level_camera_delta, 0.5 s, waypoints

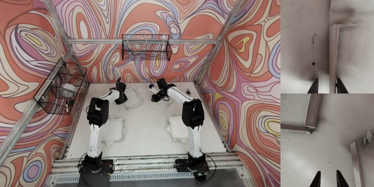R 119 789 593, -40 88 25, 76 16 63, 24. L -161 853 618, -3 94 34, 87 -14 48, 28. Camera 871, 1 77 64, 100 -1 0

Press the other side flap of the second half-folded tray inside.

L500497501501500500478
